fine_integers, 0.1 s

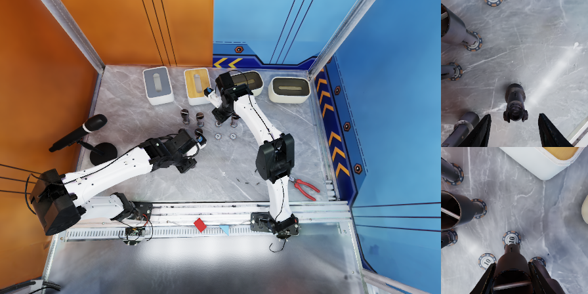R 437 -35 95, 19 23 -96, 79 -62 1, 36. L 217 74 101, 22 -24 -95, -73 -69 0, 53. Camera 15 -35 849, 34 -2 -94, 9 -99 5
43690,-3541,9539,-26833,-13114,-4104,3625,21678,7390,10055,27309,-11799,4593,5296

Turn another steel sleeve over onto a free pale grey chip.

43962,-3178,8881,-26769,-13063,-4310,2400,21882,7077,8199,27249,-11771,4740,5228
